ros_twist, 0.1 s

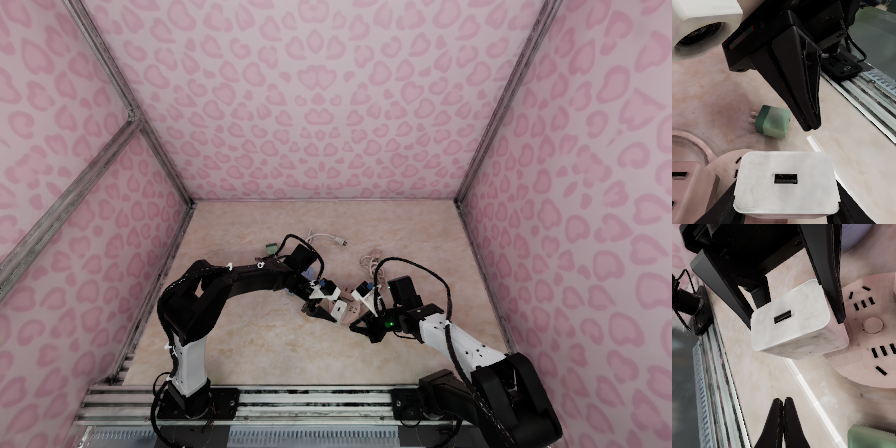R 177 -108 82, 5 81 -58, 68 -45 -58, 0. L 224 -58 82, -41 -81 -42, -90 44 3, 54. Camera -114 -64 891, 64 1 -77, 0 -100 -1

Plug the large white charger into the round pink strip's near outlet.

right_twist: {linear: {x: 0.000, y: 0.000, z: 0.000}, angular: {x: 0.00, y: 0.00, z: 0.00}}
right_gripper: {position: 0.000}
left_twist: {linear: {x: 0.001, y: -0.002, z: -0.020}, angular: {x: 0.00, y: 0.00, z: 0.00}}
left_gripper: {position: 0.013}
